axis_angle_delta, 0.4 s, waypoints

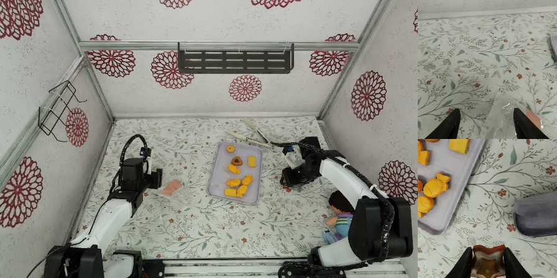R 302 -258 97, 23 21 -95, 24 -96 -16, 37. L 337 271 126, 80 -11 -59, -14 -99 1, 62. Camera -139 59 877, 65 -1 -76, -1 -100 0

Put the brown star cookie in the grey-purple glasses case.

right position: -0.1 -8.3 -0.9; rotation: 0.68 -0.44 0.58 7.9; gripper: 3.2
left position: 0.0 0.0 0.0; gripper: 6.1
